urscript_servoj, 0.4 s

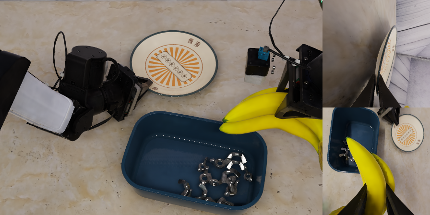R joints 14 87 73 -61 -21 -69, 299 -172 158, 17 40 -90, 98 -12 14, 33. L joints -21 122 53 38 20 -79, 448 67 21, 63 -61 -48, 33 -35 88, 4. Camera -105 0 696, 59 4 -81, 2 -100 -3
servoj([0.2462, 1.5198, 1.2748, -1.0648, -0.3679, -1.2071]) # right
rq_move(161) # right
servoj([-0.3690, 2.1214, 0.9288, 0.6689, 0.3458, -1.3747]) # left
rq_move(243) # left

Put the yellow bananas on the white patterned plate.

rq_move(255) # right
servoj([-0.3611, 2.1451, 0.9125, 0.7141, 0.4534, -1.3472]) # left
rq_move(255) # left
